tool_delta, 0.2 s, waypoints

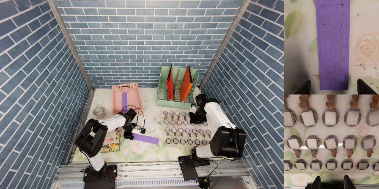R 380 757 400, -1 100 -1, 100 1 -4, 33. L -59 858 352, 27 96 -7, -20 -1 -98, 65. Camera 891, 1 75 66, 100 -1 0

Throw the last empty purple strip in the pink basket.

R500500500499500500499 L500500500500499499501
